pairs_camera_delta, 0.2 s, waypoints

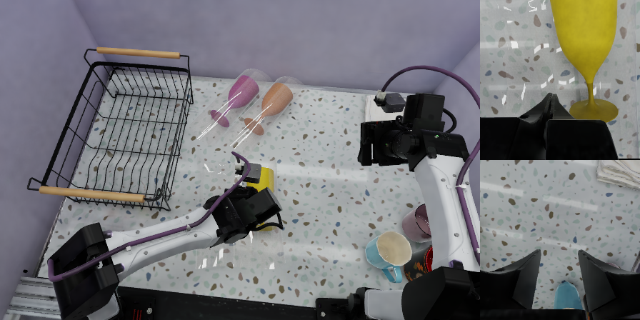R 330 -12 768, -5 -11 99, 100 -8 4, 56. L 2 137 818, 7 -17 98, 99 13 -4, 0. Camera 867, 0 -44 -90

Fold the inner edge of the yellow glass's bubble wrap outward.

R: position x=+0 y=+0 z=+0 rotation rx=+0.5 ry=+0.0 rz=+0.3 grip=-1 | L: position x=+36 y=-2 z=-6 rotation rx=-0.6 ry=+2.7 rz=+5.6
